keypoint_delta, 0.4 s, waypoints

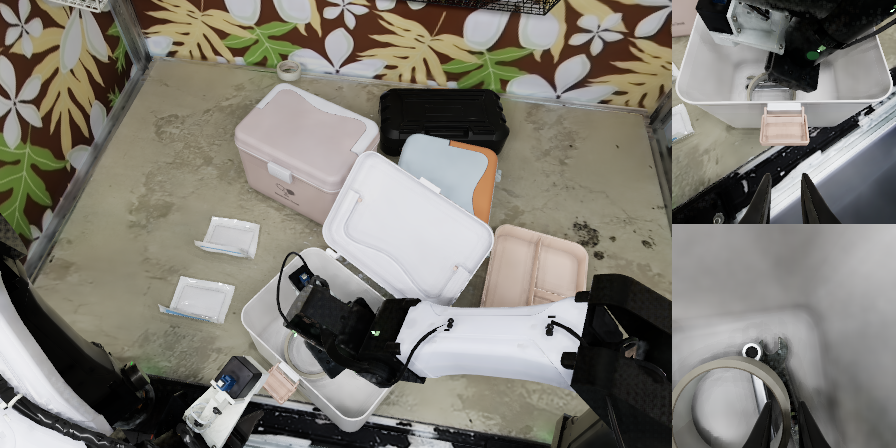R -3 721 258, -23 87 44, 78 -11 62, 23. L -105 611 116, 46 70 54, 76 0 -65, 23. Camera 755, 0 85 53, 100 0 0

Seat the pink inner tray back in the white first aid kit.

R505375499496501496504501501 L500500500503501497496501503
